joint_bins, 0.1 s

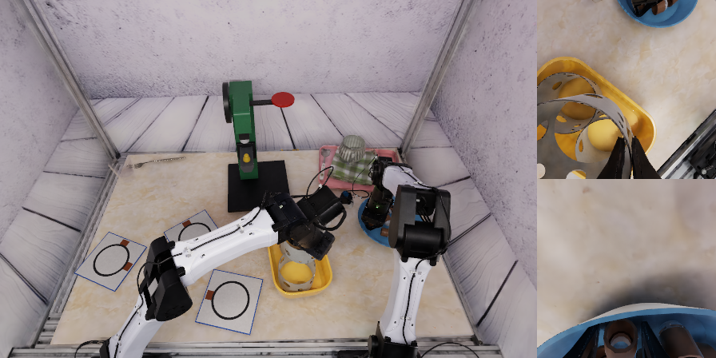R joints -9 125 92 -58 -1 -71, 406 -378 21, 1 -2 -100, 87 -49 1, 36. L joints -64 128 128 -64 -3 -20, 249 -170 170, 24 -37 -90, -69 -71 11, 5. Camera -133 -49 875, 65 0 -76, -2 -100 -2

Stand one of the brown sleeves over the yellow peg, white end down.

128 128 128 128 128 128 102 128 110 104 149 122 142 0
